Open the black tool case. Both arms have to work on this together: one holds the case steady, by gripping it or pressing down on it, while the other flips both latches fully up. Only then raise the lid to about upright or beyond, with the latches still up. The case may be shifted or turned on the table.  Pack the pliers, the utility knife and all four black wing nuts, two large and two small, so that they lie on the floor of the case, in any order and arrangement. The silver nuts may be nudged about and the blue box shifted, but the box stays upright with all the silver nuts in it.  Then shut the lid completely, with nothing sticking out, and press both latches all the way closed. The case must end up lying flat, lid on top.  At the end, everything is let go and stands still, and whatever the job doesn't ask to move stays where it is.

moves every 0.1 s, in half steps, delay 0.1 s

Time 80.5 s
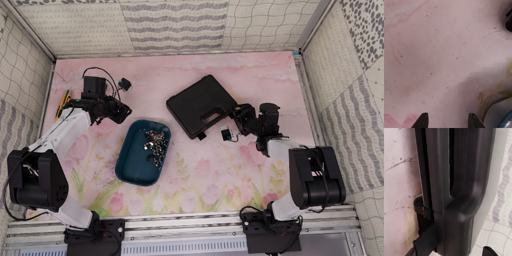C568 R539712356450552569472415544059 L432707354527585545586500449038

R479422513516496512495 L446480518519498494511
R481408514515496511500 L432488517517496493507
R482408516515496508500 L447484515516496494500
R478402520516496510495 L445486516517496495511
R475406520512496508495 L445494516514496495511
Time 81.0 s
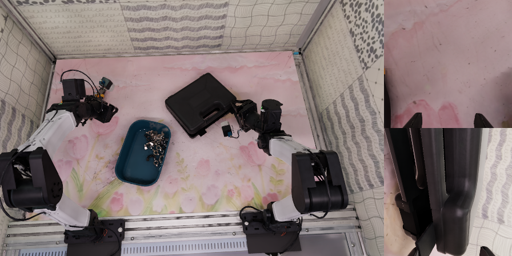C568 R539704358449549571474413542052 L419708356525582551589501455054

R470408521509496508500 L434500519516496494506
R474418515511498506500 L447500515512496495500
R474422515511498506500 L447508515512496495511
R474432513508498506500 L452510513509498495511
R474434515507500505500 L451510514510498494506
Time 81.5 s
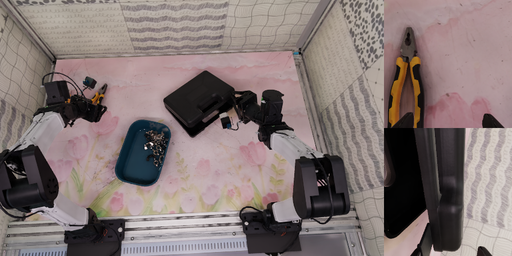C568 R536695362447547571475412540050 L407709358523579557592501461069

R476434516507500505500 L448510514509498495500
R482446510507500505500 L467502514510500496500
R488458505505502503500 L478496514510502496507
R490468501505502503500 L482490516511502498507
R492468499505502503500 L479492516511502498505
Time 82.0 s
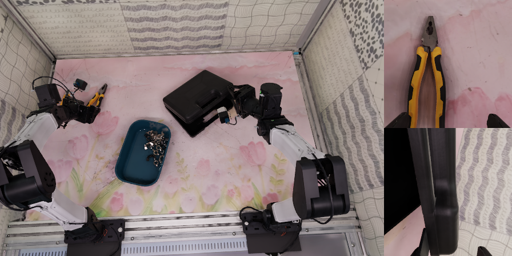C568 R534691364446546571475411539050 L399712358522578558594500465076

R492468499507502505500 L479492516510502499500
R492468499507502505500 L482492516509502498500
R492470499505502503500 L485490516509502498500
R494472500505500503500 L483486517511502498500
R496478501 L482484519511502498500
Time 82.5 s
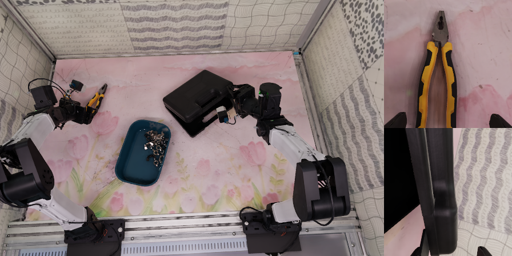C568 R533689364447545572476411538050 L395714358521578559594499467077

R501490501 L487482519511502498500
L493482519510504499500
L497482518510504499500
L499482517510504499500
L500482516510504499500
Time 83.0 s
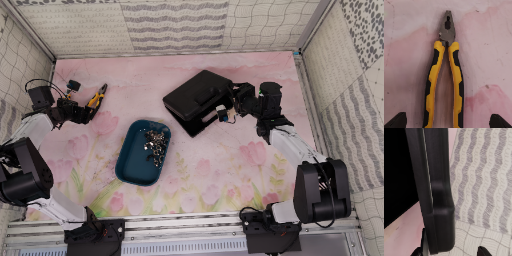C568 R532687364447544572477410537050 L393714359521577560595499468077

L500482516510504499500
L499484514508504501500
L498488510506504500500
L500494506
hold
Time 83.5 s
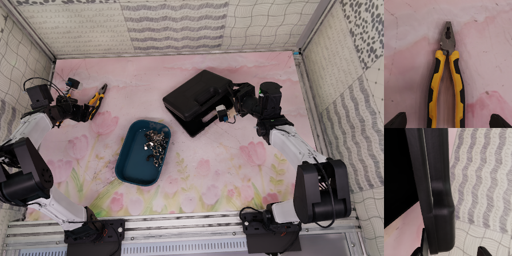C568 R532687364446544572477410537050 L393712361523575563594500466077

hold
L500504497
hold
hold
R489492521501496499500 L499524501500498500500
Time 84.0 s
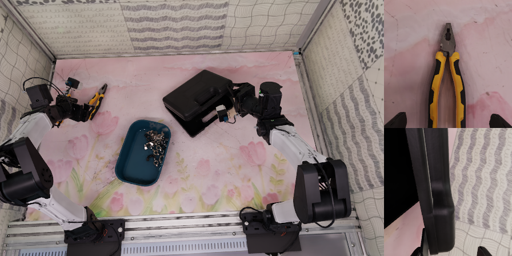C568 R532687364446543572477410537050 L393712361523575563594500465077

R479486543503492500500 L498544504500496500500
R468474560500492500494 L498560507
R466482565496496498494 L503568503
R461494559489500494495 L504560504
R458504556484504490500 L505550506
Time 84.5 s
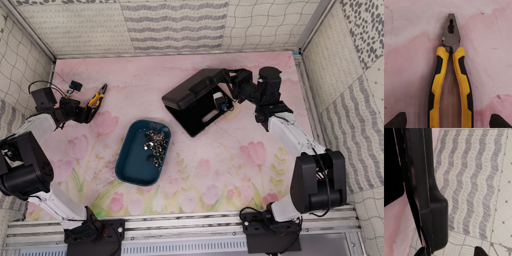C568 R527676374441537571477407529044 L393720363523574563594500466077

R461518556479506489500 L502538506
R463528554477508489500 L503532503
R482546534477510489500 L504524499
R497560518478510490500 L506518495496496498500
R510570505476510491500 L506516492496496498460
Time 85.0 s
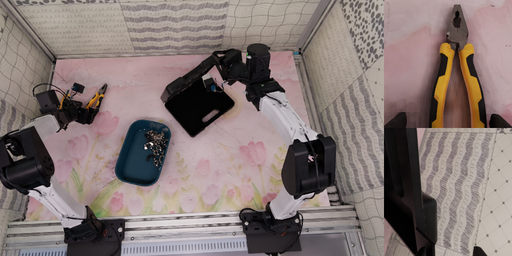C568 R518667384440538570475408529043 L392725365522573564594502466077

R511570504479510492500 L508516491496496498460
R510566505481510493500 L506516492494496500475
R511566506482510492500 L506516492494496500482
R508560503483508493500 L505514490494496500482
R506544500488506495500 L505514490494496500482
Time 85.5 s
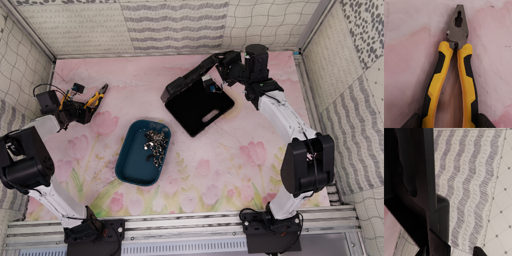C568 R519673384443544569473410535043 L392725365522573564594501467052

R503522497493504498500 L505496490
R500510497 L505480490496496501490
R500506497 L505458490496498501490
R500506497 L505440490
R500504497 L505426490
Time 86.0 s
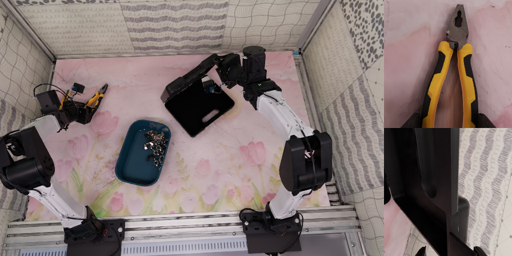C568 R519675384445546569473411538043 L392725364522574564595500467052

L503422497
L501416504
L499410514511500504490
L497406518514500504490
L497404524517500504490
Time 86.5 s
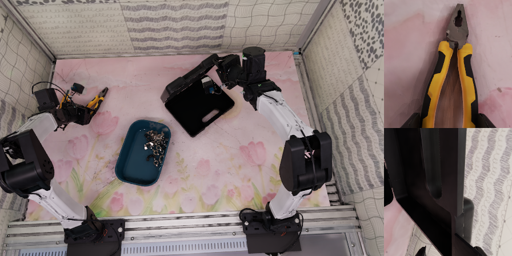C568 R519676384445547569473412539043 L393722360523579557595496468052

L497404524518500505490
L497406524518502505490
L499408523518502505490
L497410524520502504490
L499414523520502504490
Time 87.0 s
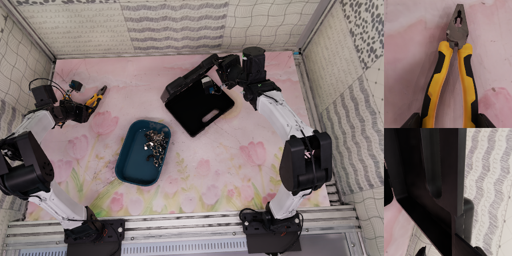C568 R519676384445547569473412539043 L393718360522580556595496469052

L499418523520502504490
L497420524520502504490
L498422525521502506490
L497420527521502506490
L497428524520502504490
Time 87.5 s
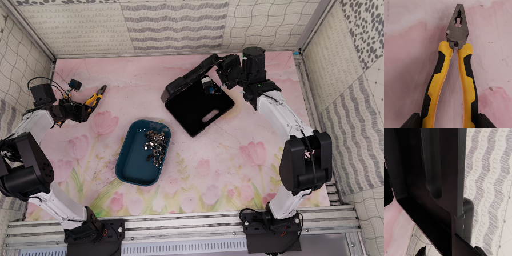C568 R519676384445547569473412539043 L393715361522579558595497468052

L497448518515502502490
L502478509507502499490
L504504502
L503510500
L503512500
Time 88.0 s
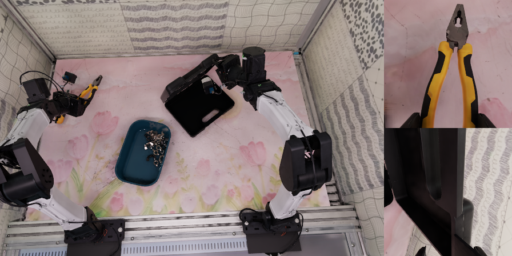C568 R519676384444547569473412539043 L392707363521575563595501468052

L501512499
L500512500
L500512500
L500512500
L499510499
L499512499
L499510499
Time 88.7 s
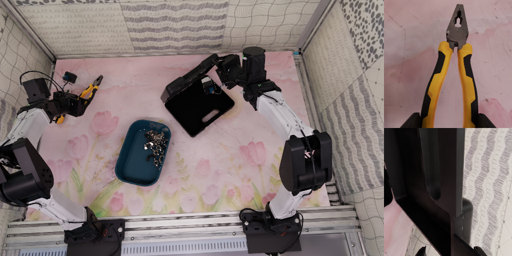C568 R519676384444547569473412538043 L393707364522575563595500467052

L501508499
L501504499
hold
hold
R485500516499498499493 L524498484500500503490
R471500531497496497493 L547494469501502504490
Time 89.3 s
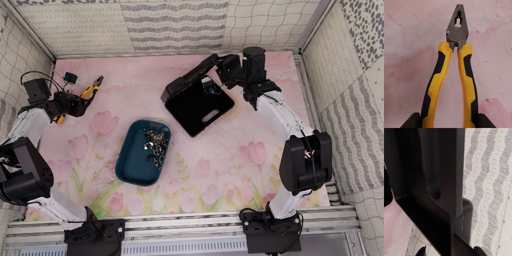C568 R519676384444547569473412538041 L393708364522575563595500467052

R464496540496496496491 L569486455
R461504540492498494495 L577462454505502506490
R465512533489498494500 L569442463514502509490
R477512526491500492500 L537446481515498511490
R480514526492502494500 L534456478511496509490
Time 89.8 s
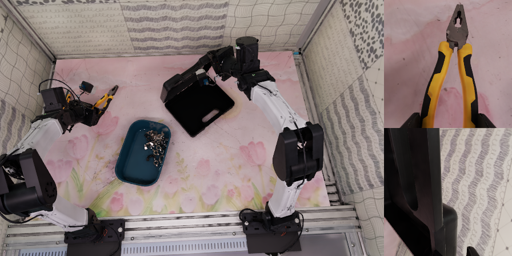C568 R513673391443547567472412538031 L409709354526576560592498462052

R477516528492502494500 L540466473508494509490
R471516536492502494500 L554470458506496510490
R477516528493502495500 L542468469508496509490
R479516527493504495500 L540464473509496508490
R480516529493504495500 L540464473509494508490
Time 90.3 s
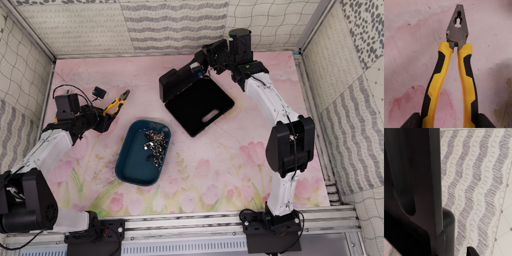C568 R509672396443549566471413539031 L422705347527575560591501458052

R474514537493504495500 L549468462508494509490
R480516529495504497500 L537470473508494509490
R483516529495504497500 L537468473508494509490
R481516530495506497500 L537472470508492509490
R475516538495506497500 L546472459506492510490
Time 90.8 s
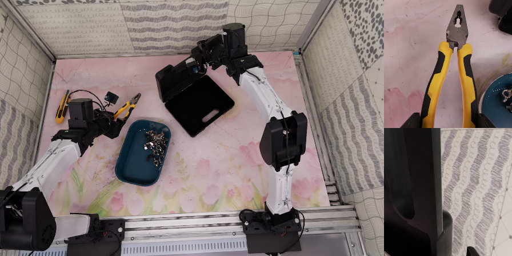C568 R504671401443549566470413539031 L433702341526574561590505456052

R483516529495506497500 L534474470507492507490
R481518527495504497500 L533474474507492507490
R481520527493504498500 L534480475505490509490
R475524535493504498500 L546480467506490510490
R480526526493504498500 L536480474505492509490
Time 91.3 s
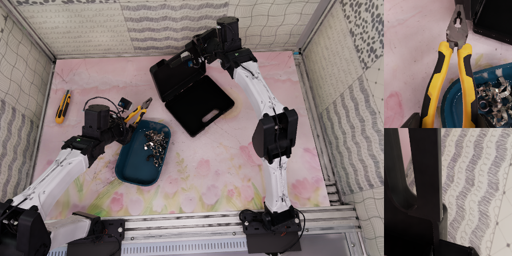C568 R500671407443548566470412538031 L447699334528574561587507452052

R489524515493504495500 L534480484507490507490
R498522504493506495500 L536482492508488509490
R498522504493504495500 L551480497511490512490
R498524504493504495500 L540480502509492510490
R498524504493504498500 L540478521512492511490
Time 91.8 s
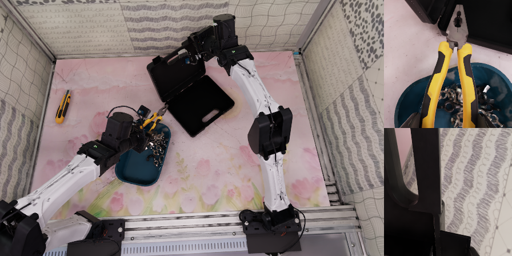C568 R499670408443549567470413538031 L461700328530575559584510446052

R500526503493504498500 L542474535516494512490
R499522501495502497500 L557472540519496515490
R500516500 L546468534521498511490
R500506500 L546468542522498510490
R500494500 L546466555522496510490
